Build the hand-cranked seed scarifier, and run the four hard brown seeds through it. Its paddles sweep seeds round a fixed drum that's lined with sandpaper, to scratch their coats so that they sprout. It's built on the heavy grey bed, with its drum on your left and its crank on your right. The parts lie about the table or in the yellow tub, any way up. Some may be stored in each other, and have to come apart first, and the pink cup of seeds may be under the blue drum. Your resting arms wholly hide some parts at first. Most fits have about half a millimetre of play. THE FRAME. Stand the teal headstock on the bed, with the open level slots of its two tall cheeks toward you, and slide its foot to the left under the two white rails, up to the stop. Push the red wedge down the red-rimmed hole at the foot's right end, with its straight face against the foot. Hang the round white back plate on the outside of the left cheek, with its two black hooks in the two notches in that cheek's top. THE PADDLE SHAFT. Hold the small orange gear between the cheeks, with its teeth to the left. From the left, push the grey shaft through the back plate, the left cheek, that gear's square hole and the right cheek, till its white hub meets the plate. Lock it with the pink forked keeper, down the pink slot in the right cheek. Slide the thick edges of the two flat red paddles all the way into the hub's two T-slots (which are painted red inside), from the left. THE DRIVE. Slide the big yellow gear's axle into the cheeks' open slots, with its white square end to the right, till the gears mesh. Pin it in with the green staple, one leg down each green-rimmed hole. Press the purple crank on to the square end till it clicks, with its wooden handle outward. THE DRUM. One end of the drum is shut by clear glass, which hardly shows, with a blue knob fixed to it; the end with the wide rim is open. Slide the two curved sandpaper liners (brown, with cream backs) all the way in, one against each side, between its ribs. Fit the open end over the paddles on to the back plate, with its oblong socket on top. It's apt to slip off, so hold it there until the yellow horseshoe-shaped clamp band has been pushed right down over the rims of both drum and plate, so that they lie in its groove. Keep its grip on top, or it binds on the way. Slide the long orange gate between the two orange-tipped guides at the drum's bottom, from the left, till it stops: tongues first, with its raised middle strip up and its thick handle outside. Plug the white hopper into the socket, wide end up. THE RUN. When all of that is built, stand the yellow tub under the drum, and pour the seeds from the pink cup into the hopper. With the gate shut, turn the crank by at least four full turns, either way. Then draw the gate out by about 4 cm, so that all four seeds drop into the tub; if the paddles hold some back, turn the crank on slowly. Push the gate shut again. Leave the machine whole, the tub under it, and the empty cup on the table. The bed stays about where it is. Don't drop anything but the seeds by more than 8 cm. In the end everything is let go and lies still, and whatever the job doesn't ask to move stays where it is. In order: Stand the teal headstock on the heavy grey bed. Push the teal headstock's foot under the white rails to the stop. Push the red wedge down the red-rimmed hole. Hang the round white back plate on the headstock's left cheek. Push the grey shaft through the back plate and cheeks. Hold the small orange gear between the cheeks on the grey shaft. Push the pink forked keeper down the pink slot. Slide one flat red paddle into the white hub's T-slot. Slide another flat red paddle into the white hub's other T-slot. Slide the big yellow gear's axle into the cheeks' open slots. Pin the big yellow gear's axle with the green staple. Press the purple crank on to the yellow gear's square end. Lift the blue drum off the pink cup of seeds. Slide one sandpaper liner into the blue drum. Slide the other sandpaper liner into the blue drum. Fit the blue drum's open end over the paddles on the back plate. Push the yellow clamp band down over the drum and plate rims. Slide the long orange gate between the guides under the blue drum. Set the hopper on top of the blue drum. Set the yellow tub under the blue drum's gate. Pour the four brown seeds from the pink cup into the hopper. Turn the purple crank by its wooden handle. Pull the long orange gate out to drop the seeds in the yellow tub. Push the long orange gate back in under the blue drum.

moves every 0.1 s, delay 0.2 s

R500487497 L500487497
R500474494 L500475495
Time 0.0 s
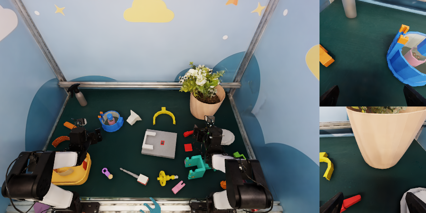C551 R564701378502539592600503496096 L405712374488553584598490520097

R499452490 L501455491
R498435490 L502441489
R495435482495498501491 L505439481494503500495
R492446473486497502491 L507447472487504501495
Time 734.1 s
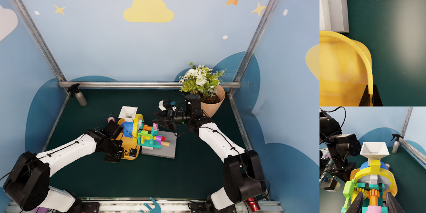C551 R496662363404523515515498599037 L454711338529595509486514402005

L498502497
L498502497
L498501497
L498501497
L498501497
L499501497
L499501497
L499501497
L499500498499500500518
L500499500500500500518
L500499502501500500514
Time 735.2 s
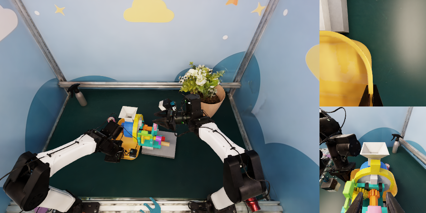C551 R496662363404523515515498599037 L454712337529595509485514402006

L503496509504500499500
L503496511505500499500
L503496511505500499500
L503496511505499499500
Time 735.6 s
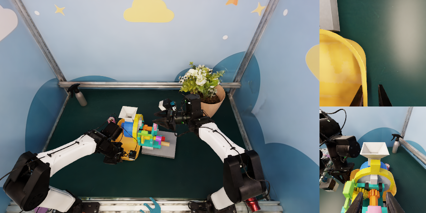C551 R496662363404523515515498599037 L453712335528596505485509402022

L503496511505500499500
L503496511505500499500
L503496511505500499500
L503496510505500499500
L503496509504500499500
L502497507503500500500
L501497505
L500497504
L501498502
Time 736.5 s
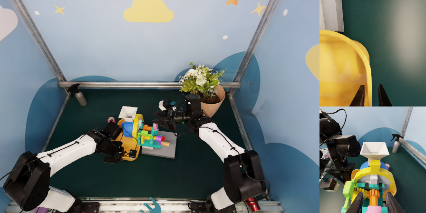C551 R496662363404523515515498599037 L454712336529596507486512402022

hold
hold
hold
L497487498
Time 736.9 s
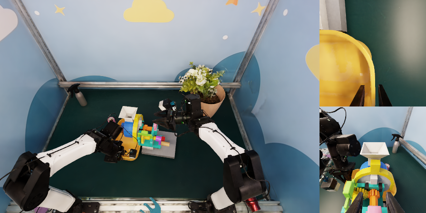C551 R496662363404523515515498599037 L454712337528595509486513402022

L493475496
L484465499501497497506
L475461501502494493506
L468470506502491488513
L468479510502490484510
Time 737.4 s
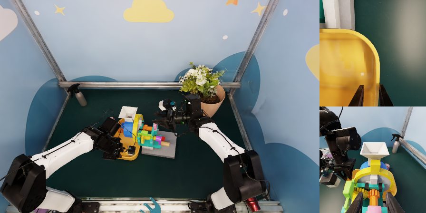C551 R496662363404523515515498599037 L453707339529595511487515402024

L481490505501494487505
L484493505501495485510
L484494507502494482510
L487494506502495484506
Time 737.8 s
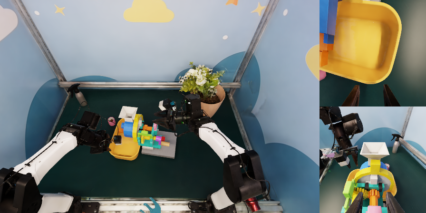C551 R496662363404523515515498599037 L439698345536591521505520402037

L485492510504494483510
L486490512506494481510
L490492508504496484505
L486492512505494483500
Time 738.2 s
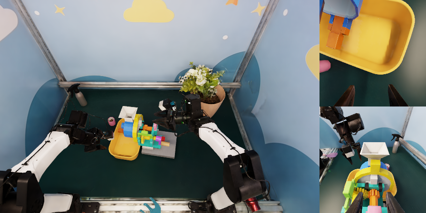C551 R496662363404523515515498599037 L433697349544586526516521404051

L486491514505494481500
L491494511504495484500
L487495514504493483500
L488493517505493481500
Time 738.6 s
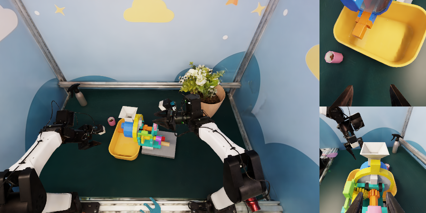C551 R496662363404523515515498599037 L423694355553576537532523408056

L486497522505490477500
L485501526506488476500
L495506527507488476500
L500510527507489477500
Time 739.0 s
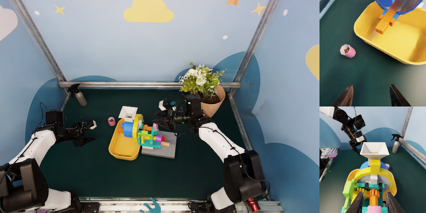C551 R496662363404523515515498599037 L417694361557568545543522413056

L504512529508489477500
L504512532509488478500
L505511533509488479500
L505510535510488480500
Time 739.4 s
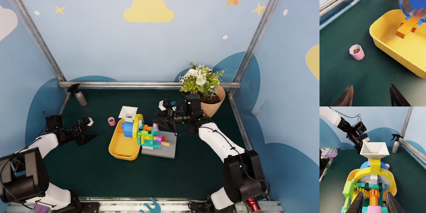C551 R496662363404523515515498599037 L414699368562555556559515420056

L508506533511490483500
L513503528511492486500
L514498522510494489500
L510495517509495492500
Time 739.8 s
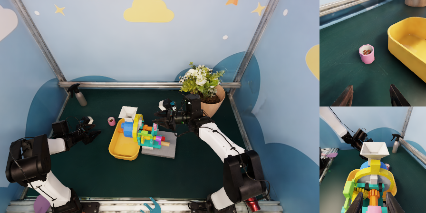C551 R496662363404523515515498599037 L414710378561540568573504432056

L507496513508495494500
L506499509506496495500
L508502506504497496500
L508503504503498496500
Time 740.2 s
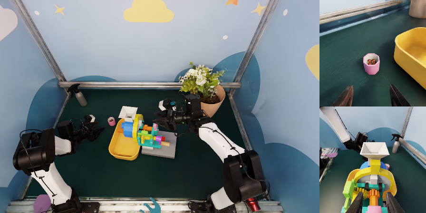C551 R496662363404523515515498599037 L417711384560531574577503436056

L508504503503498497500
L508505503502498497500
L507504502502498497500
L506501500502499498500
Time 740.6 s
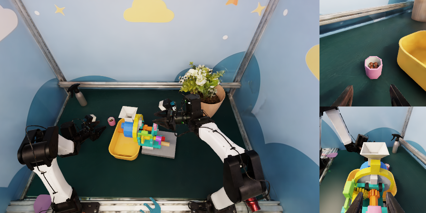C551 R496662363404523515515498599037 L418712387559528575578501438056

L505499499
L504499498
L505500497
L505501497
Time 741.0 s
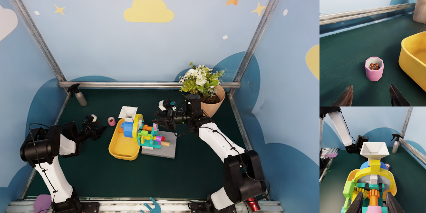C551 R496662363404523515515498599037 L418713388559526577579501439056

L505502496
L503502497
L501502498
hold
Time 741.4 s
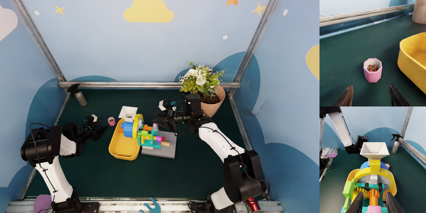C551 R496662363404523515515498599037 L419713387559525577579501439056

hold
hold
hold
hold
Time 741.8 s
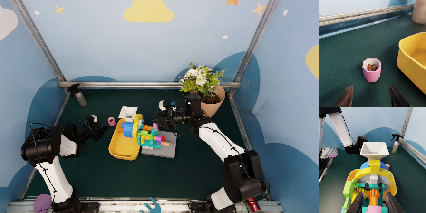C551 R496662363404523515515498599037 L420713387559525577579501439056

L506506507
L511511513
L510509513
L509504518
L506498520504498500500
L506499521504498500500
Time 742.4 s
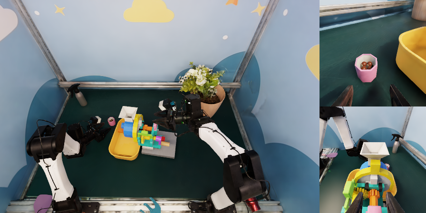C551 R496662363404523515515498599037 L423718388560527575578498438056

L507500517503498500500
L504498514
L502495514503499500500
L502495514
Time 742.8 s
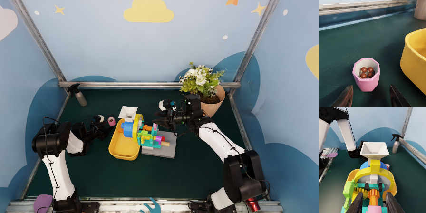C551 R496662363404523515515498599037 L426720392559527576579499439056

L503495514
L505497513
L506497512
L503496510
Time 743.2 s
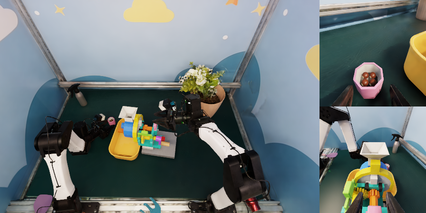C551 R496662363404523515515498599037 L427721395559526576579499439056

L501495509
L499495507
L499495507
L499496506
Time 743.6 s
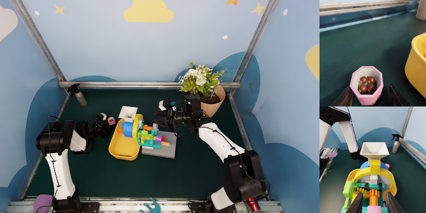C551 R496662363404523515515498599037 L428721396559526576579499439056

L499495506
L500496505
L500497503
hold
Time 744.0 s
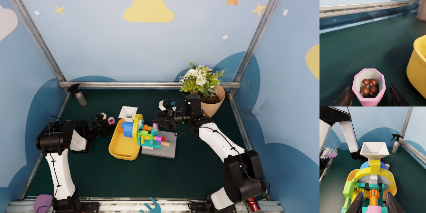C551 R496662363404523515515498599037 L428720397559525577579500439056

hold
hold
L500500500500500500460
L500500500500500500460
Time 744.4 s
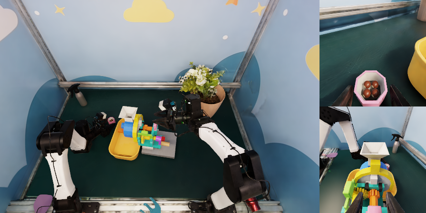C551 R496662363404523515515498599037 L428720397559525577580500439056

L500500500500500500462
L500500500500500500463
L500500500500500500463
hold
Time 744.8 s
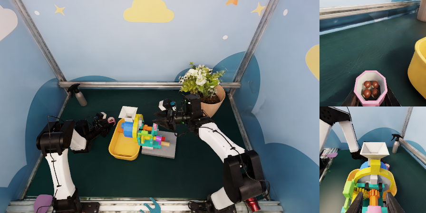C551 R496662363404523515515498599037 L428720397559525577580500439037

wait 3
L497489499
L494479498500499500490
L493466497
L494454495
L495445491501501502490
L496444487499503503490
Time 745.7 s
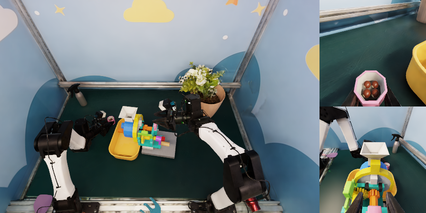C551 R496662363404523515515498599037 L428715398559525577580500439037

L497445483497504504490
L498445481497506505490
L499443481497506506490
L500442481497507506490
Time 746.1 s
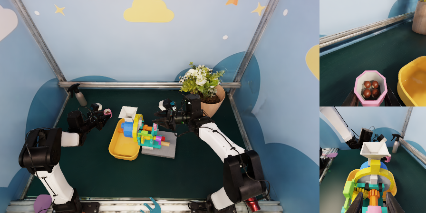C551 R496662363404523515515498599037 L427696396559524577579504439037

L501442480497507506490
L501443479496507506490
L505446477496508507490
L510446474496509508490
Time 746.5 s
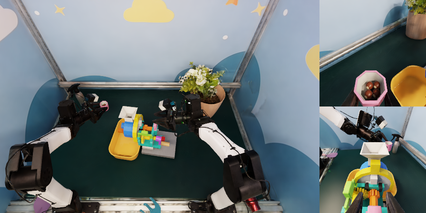C551 R496662363404523515515498599037 L428675393561527574575510435037

L518450471496511509490
L526454468497512511490
L535460465497513512490
L539465463497514514490
